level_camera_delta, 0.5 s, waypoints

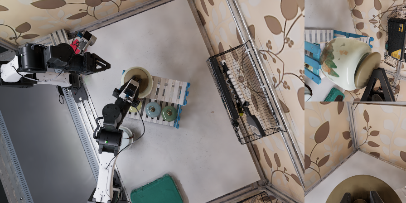R -61 883 125, 43 26 86, 87 13 -47, 20. L -175 863 173, 82 58 -1, 58 -82 -1, 30. Camera 1296, 0 100 5, 100 0 0

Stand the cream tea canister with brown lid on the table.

R500464499501500500480 L500500500
